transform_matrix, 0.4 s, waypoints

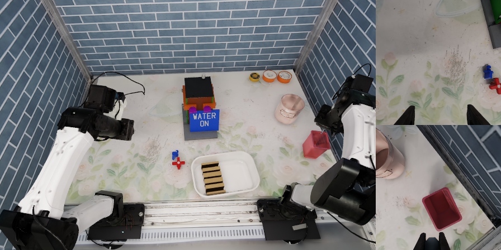R 239 -458 198, 33 -27 -90, -60 -80 2, 13. L 237 263 215, 46 -9 -89, -18 -98 1, 60. Camera -179 35 836, 57 0 -82, -3 -100 -2
right matrix: 0.727 -0.602 0.330 0.239 -0.537 -0.798 -0.274 -0.458 0.428 0.022 -0.903 0.198; gripper: 0.013
left matrix: 0.872 -0.180 0.455 0.237 -0.156 -0.984 -0.090 0.263 0.464 0.007 -0.886 0.215; gripper: 0.060

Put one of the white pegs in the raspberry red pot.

right matrix: 0.739 -0.581 0.340 0.236 -0.531 -0.814 -0.238 -0.474 0.415 -0.004 -0.910 0.146; gripper: 0.000
left matrix: 0.873 -0.177 0.454 0.238 -0.154 -0.984 -0.088 0.263 0.462 0.007 -0.887 0.214
